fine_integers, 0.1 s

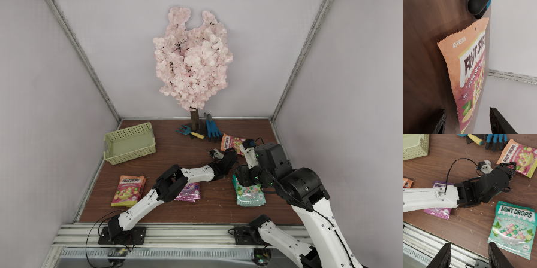R 162 -205 314, 53 35 -77, 30 -93 -22, 44. L 434 -238 31, 85 -37 -36, 33 -16 93, 49. Camera -125 -71 871, 65 2 -76, 1 -100 -2
16240,-20530,31362,-26798,-3224,-8624,4363,43409,-23779,3126,17013,10968,7654,4878

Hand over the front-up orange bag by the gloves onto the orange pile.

16238,-20526,31368,-26796,-3226,-8625,4420,44290,-23992,1794,17448,11049,7706,4960
